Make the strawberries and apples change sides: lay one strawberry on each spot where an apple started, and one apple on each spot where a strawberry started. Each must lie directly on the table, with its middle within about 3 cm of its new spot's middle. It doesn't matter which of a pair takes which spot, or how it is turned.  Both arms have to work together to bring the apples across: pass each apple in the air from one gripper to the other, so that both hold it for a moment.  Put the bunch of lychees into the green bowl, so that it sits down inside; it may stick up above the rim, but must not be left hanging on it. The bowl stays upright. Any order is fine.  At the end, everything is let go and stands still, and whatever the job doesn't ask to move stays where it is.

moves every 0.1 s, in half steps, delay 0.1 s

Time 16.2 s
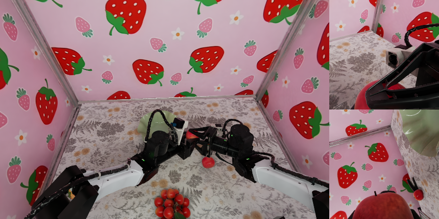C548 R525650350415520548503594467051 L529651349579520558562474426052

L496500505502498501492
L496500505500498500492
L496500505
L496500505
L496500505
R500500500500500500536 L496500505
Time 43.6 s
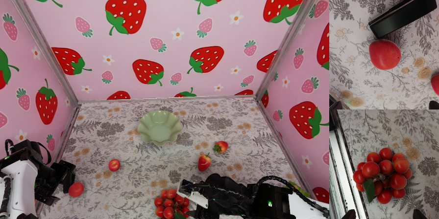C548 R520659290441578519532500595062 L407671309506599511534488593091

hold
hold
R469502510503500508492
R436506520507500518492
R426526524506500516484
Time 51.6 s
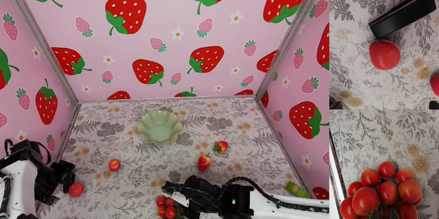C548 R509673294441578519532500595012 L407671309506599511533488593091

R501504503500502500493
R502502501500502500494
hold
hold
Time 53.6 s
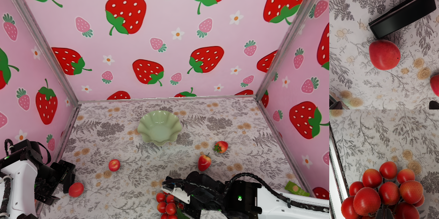C548 R509665295441578521533500594004 L407671309506599511533488593091

hold
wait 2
R493492525
R486484551499504502497
R482476599498514499497
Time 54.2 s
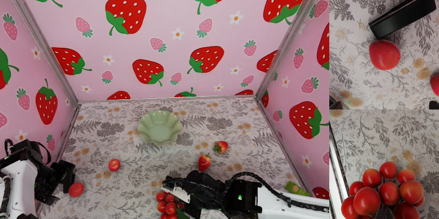C548 R508664297441578521534500594004 L407671309506599511533488593091

R481476627498520495497
R484476641497522492497
R489478639496522489497
R489480635496520489497
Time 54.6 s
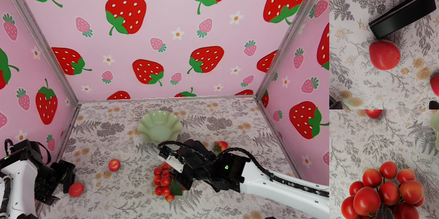C548 R505657319444577530548501588004 L407671309506599511533488593091

R489482635494522489497
R489484635493522490497
R490484638493522490497
R490490631493522490497
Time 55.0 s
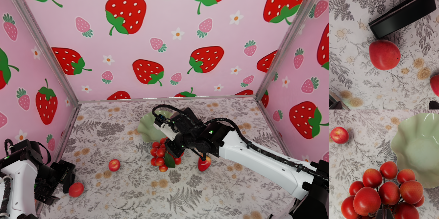C548 R500648347450578538561500579004 L407671309506599511533488593091

R491496625492522492497
R489504620496522494497
R488508621497524497497
R477526636507524505497
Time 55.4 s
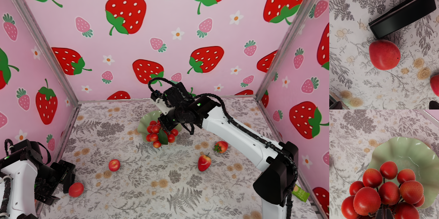C548 R495643367453576544568500573004 L407671309506599511533488593091

R467540649514526513497
R483592604505522504497
R495624561499516497497
R509622519492510492497
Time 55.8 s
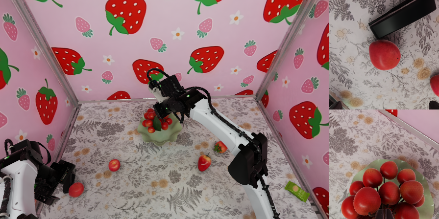C548 R491650385455573551575501566004 L407671309506599511533488593091

R510608507494506493497
R510572507498506495497
R509552509
R508534506
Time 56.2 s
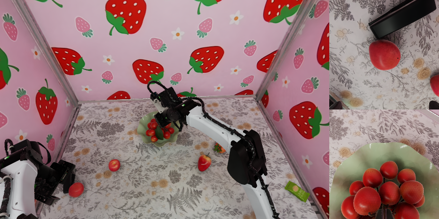C548 R493666384459578547576501564004 L407671309506599511533488593091

R508524506
R508510506501504498531
R508504508501504498531
R508504506501504498520
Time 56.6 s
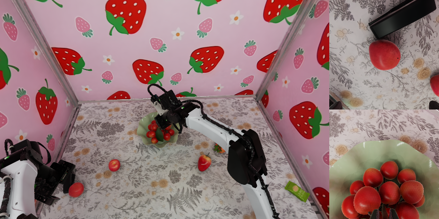C548 R493669384460579547577501564034 L407671309506599511533488593091

R507504505
R507504505
R505504504
R511490494
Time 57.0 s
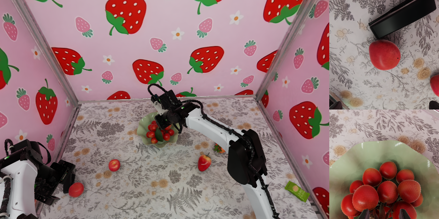C548 R493669385461578548578500563034 L407671309506599511533488593091

R518476484
R532452462496500498512
R544424445496500498512
R553390434496498498532
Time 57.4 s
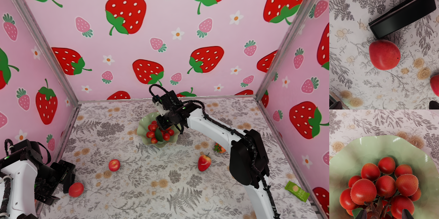C548 R496667382462579547578500563042 L407671309506599511533488593091

R556376427497498497526
R549390439498498499529
R537410451498498499516
R523450468496498498508
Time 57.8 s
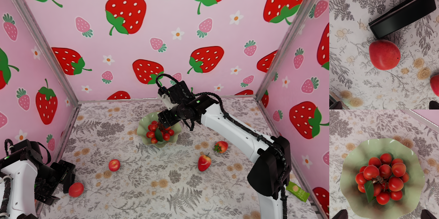C548 R502648374460577550578500563082 L407671309506599511533488593091

R513476481
R509492484495498496500
R507492488
R504490491
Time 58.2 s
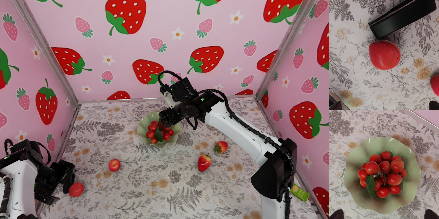C548 R504644372461578549578500563086 L407671309506599511533488593091

R504488491
R501488492
R501492494
R500492496
